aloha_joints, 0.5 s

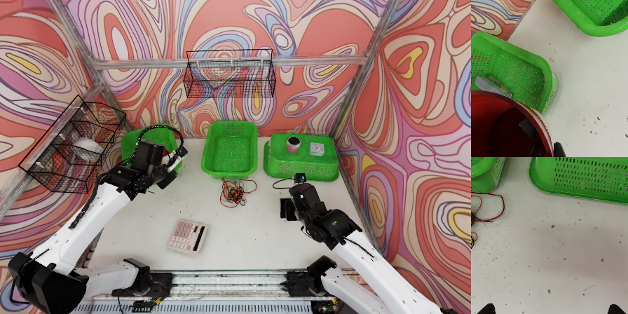R joints 30 44 42 -48 19 19, 226 -239 184, 69 3 -72, 5 -100 1, 79. L joints -22 71 69 -46 -16 34, 333 220 256, 70 1 -71, -53 -65 -54, 7. Camera -122 -52 853, 65 3 -76, 0 -100 -3
[-0.378, 1.241, 1.207, -0.796, -0.275, 0.596, 0.08, 0.530, 0.769, 0.736, -0.840, 0.338, 0.340, 0.87]

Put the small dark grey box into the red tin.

[-0.236, 1.525, 1.584, -0.915, -0.251, 0.129, 0.00, 0.529, 0.792, 0.745, -0.807, 0.317, 0.319, 0.88]
